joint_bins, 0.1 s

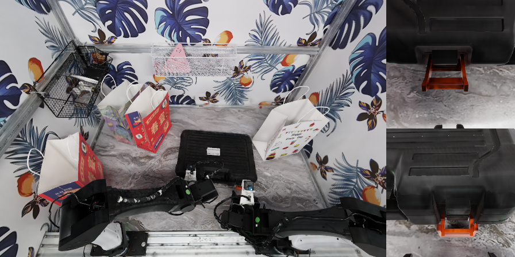R joints 78 69 19 -27 56 76, 173 -173 55, 83 -6 -55, -8 -100 -1, 56. L joints -69 91 54 -38 -26 -60, 183 41 70, 49 -5 -87, -8 -100 1, 13. Camera -73 44 808, 63 -2 -78, -1 -100 2

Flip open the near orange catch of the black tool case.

125 137 123 148 129 118 154 129 130 129 128 128 128 33
